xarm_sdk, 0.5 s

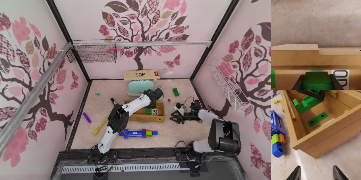R 247 -217 92, 25 82 -52, 83 -46 -32, 49. L 350 -41 99, 36 -2 -93, -8 -100 -1, 36. Camera -128 71 888, 64 -1 -77, -2 -100 -1
right.set_servo_cartesian([247.1, -216.8, 92.5, -148.8, -52.5, 35.4])
right.set_gripper_position(453)
left.set_servo_cartesian([349.7, -41.1, 99.2, -179.2, -21.3, -4.7])
left.set_gripper_position(332)

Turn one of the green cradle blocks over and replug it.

right.set_servo_cartesian([247.1, -216.7, 92.6, -148.8, -52.5, 35.5])
right.set_gripper_position(456)
left.set_servo_cartesian([351.0, -43.8, 66.3, -180.7, -22.0, -4.3])
left.set_gripper_position(237)
